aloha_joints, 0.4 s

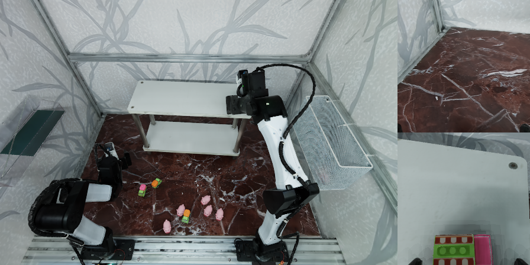R joints 14 103 127 -63 5 3, 456 -205 375, 77 10 -63, 14 -99 1, 70. L joints -1 91 21 51 -22 -3, 385 355 98, 89 34 -30, 34 -94 -6, 91. Camera -110 -52 894, 62 0 -78, 1 -100 0
[-0.011, 1.580, 0.371, 0.886, -0.381, -0.055, 1.00, 0.248, 1.791, 2.213, -1.097, 0.081, 0.061, 0.77]

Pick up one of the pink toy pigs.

[-0.011, 1.581, 0.371, 0.886, -0.381, -0.055, 1.00, 0.464, 1.620, 2.163, -1.205, 0.313, 0.271, 0.72]
